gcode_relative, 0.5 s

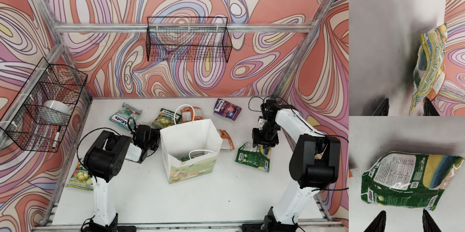R 340 -339 94, 0 0 -100, -21 -98 0, 40. L 462 129 26, 76 -40 -51, 46 -23 86, 39. Camera -124 60 880, 64 -1 -77, -2 -100 0

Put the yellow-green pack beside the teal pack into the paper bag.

T1 G91 G1 X0.0 Y0.0 Z0.0 A0.0 B0.0 C0.0 S39.8
T2 G91 G1 X18.0 Y-9.6 Z-7.5 A0.3 B0.0 C-0.3 S34.4
